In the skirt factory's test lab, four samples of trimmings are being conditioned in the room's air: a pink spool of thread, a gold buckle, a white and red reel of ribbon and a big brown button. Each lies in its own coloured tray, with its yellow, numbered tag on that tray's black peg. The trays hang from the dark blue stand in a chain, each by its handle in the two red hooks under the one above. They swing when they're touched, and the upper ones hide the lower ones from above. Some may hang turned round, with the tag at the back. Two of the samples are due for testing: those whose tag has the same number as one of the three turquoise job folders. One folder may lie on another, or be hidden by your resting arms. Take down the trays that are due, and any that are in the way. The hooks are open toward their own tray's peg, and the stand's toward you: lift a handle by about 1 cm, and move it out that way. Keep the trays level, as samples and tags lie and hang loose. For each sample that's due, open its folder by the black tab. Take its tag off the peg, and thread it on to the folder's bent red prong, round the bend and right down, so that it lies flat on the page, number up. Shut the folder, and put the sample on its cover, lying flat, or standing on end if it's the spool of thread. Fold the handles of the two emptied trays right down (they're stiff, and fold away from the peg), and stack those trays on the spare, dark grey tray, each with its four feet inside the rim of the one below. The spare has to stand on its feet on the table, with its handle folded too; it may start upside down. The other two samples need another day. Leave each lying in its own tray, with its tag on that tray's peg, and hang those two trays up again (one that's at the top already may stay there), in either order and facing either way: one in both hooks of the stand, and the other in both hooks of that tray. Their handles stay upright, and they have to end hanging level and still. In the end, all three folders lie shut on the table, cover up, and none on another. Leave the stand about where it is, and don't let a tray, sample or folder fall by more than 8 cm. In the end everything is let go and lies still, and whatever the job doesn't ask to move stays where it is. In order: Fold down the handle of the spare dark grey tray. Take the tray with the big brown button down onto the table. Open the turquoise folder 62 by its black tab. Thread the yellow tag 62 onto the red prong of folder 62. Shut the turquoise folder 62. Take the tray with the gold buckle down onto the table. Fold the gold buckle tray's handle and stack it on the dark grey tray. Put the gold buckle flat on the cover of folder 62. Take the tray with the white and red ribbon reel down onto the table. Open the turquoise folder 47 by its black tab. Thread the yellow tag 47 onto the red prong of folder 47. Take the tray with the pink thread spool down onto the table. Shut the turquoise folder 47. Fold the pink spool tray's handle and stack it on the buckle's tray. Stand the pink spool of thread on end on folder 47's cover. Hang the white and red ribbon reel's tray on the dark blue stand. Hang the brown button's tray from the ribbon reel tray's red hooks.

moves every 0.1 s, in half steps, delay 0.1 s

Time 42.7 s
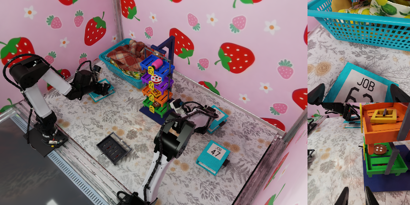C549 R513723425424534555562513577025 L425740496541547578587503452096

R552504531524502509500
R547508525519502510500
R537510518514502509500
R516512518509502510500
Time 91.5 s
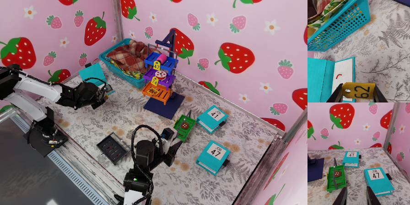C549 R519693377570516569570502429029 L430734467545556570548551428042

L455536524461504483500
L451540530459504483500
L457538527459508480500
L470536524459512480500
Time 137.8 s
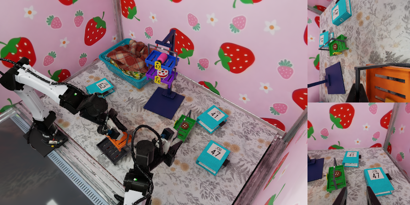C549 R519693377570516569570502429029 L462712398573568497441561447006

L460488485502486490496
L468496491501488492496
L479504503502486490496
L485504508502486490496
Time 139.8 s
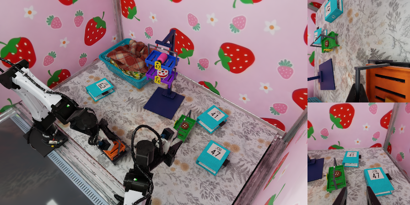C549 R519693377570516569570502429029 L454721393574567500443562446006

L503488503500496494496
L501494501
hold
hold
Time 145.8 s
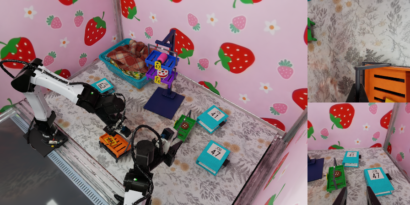C549 R519693377570516569570502429029 L464728399546585475431517429006

L470552484451506557496
L470552484454506557496
L471550488456506555496
L474548491457506554496
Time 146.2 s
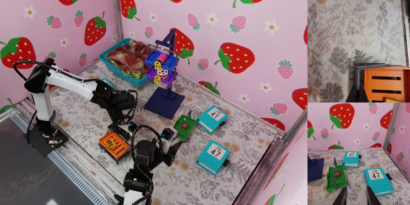C549 R519693377570516569570502429029 L464732399529585457430489430006

L473542497460504551496
L472536498465504547496
L470530497471504539496
L470530497474504537496
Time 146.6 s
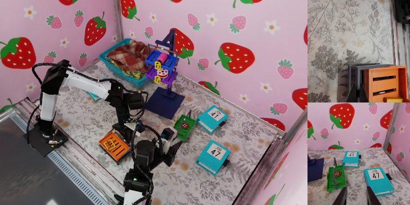C549 R519693377570516569570502429029 L465736398512579439435460436006

L470530497474504537496
L469528495474504537496
L469524495480504531496
L469520495486504526496
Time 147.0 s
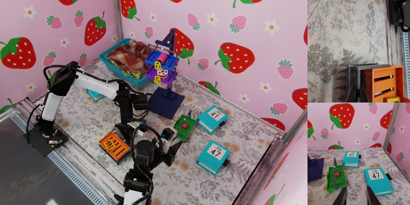C549 R519693377570516569570502429029 L465738398504573432439448440006

L470514497493504519496
L472508498498504513496
L472508498499504511496
L472508498499504511496
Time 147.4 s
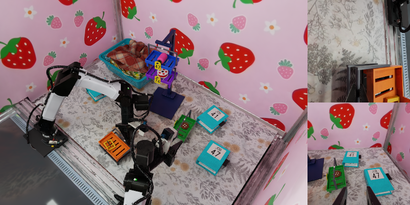C549 R519693377570516569570502429029 L465738398503572430440445441006

L472508498499504511496
L472508498498504513496
L472508498498504513496
L472508498499504511496
L475508498499504511496
L477508499499502511496
L484506500501500510496
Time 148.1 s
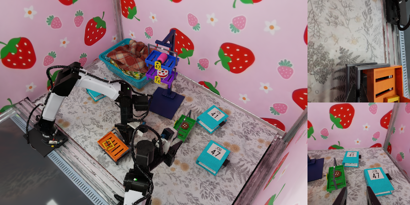C549 R519693377570516569570502429029 L463738398501571430440444443006

L487506501501500510496
L489506499499500508496
L492506499501498507496
L496504498
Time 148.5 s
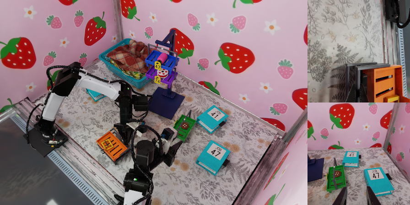C549 R519693377570516569570502429029 L462738398499571430440443443006

L497504500
L499504501
L499504501
L497504500
L499504499
L499504501
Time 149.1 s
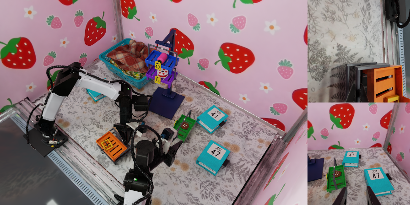C549 R519693377570516569570502429029 L462738398499571430441443443006

L499504501500500503540
L499504501499500501540
L503500497499500499540
L512484495496500493523
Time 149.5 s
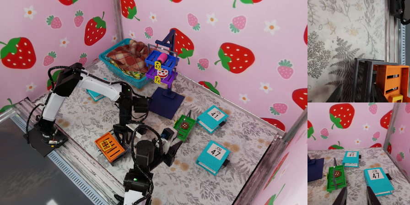C549 R519693377570516569570502429029 L459741399495573431445441441051

L517478495495500488516
L517478495495500488505
L517478495495502488500
L516478494495502488500
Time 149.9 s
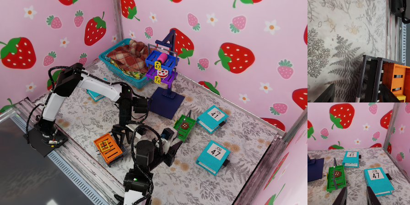C549 R519693377570516569570502429029 L459741399495573432445441441066

L516480494496502490500
L513482497496502490500
L510486499498502491500
L505482506498500494500
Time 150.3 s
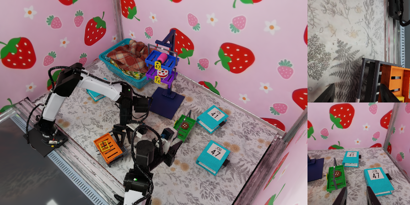C549 R519693377570516569570502429029 L461740399496572430444441442066

L504476510
L502472520
L498468528
L491460532505494506500
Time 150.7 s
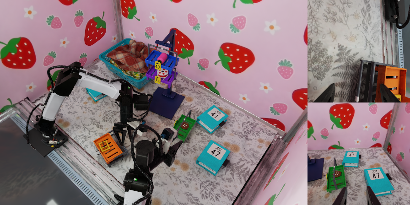C549 R519693377570516569570502429029 L463737400499571430441443443066

L484450533508488509500
L476448521516476515500
L471452512523464520500
L466466506528456526500
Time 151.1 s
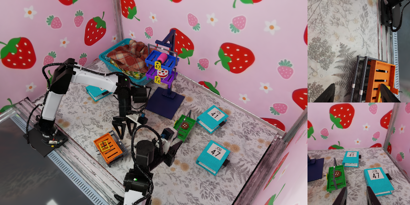C549 R519693377570516569570502429029 L463728402504572431444444438066

L459484505532450530500
L462498499533448532500
L464504502533446532500
L468508507534444529500
